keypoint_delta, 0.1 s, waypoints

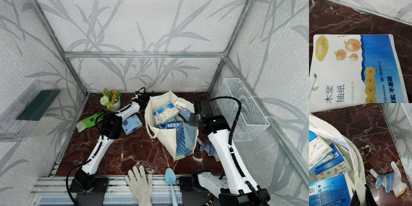R 238 608 398, 16 79 60, 97 -3 -23, 8. L -120 849 702, -21 73 65, 93 -5 36, 94. Camera 881, 0 76 65, 100 0 0

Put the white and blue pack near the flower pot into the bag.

R500500500507499499493500503 L500500500487500495513500505
